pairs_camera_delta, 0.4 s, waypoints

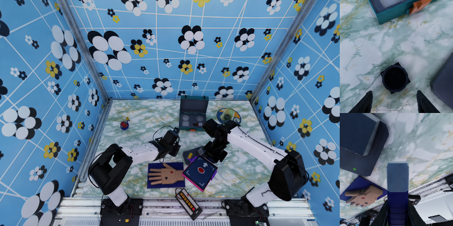R 205 245 781, -15 76 63, 75 50 -43, 25. L 18 196 914, 30 9 95, 87 39 -31, 61. Camera 883, 0 -64 -77

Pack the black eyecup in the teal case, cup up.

R: position x=+0 y=+0 z=+0 rotation rx=+0.0 ry=+0.0 rz=+0.0 grip=-25 | L: position x=+13 y=-5 z=+21 rotation rx=+1.3 ry=+0.9 rz=-1.4 grip=+1
